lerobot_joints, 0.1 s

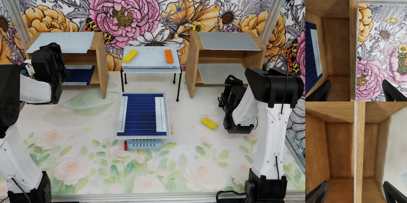R joints -3 123 40 82 10 90, 488 -353 106, 98 -21 -3, -3 0 -100, 86. L joints 2 96 49 48 -9 -91, 494 351 253, 98 19 0, 0 2 100, 85. Camera -246 11 664, 75 -3 -66, -3 -100 2
{"right_j1.pos": -3.2, "right_j2.pos": 123.3, "right_j3.pos": 39.5, "right_j4.pos": 81.7, "right_j5.pos": 9.9, "right_j6.pos": 90.1, "right_grip.pos": 96, "left_j1.pos": 2.4, "left_j2.pos": 96.0, "left_j3.pos": 48.5, "left_j4.pos": 47.9, "left_j5.pos": -8.7, "left_j6.pos": -90.7, "left_grip.pos": 95}

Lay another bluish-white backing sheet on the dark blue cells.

{"right_j1.pos": -3.9, "right_j2.pos": 124.2, "right_j3.pos": 42.6, "right_j4.pos": 80.2, "right_j5.pos": 8.4, "right_j6.pos": 89.5, "right_grip.pos": 96, "left_j1.pos": 3.0, "left_j2.pos": 97.5, "left_j3.pos": 52.0, "left_j4.pos": 44.0, "left_j5.pos": -8.6, "left_j6.pos": -90.1, "left_grip.pos": 95}
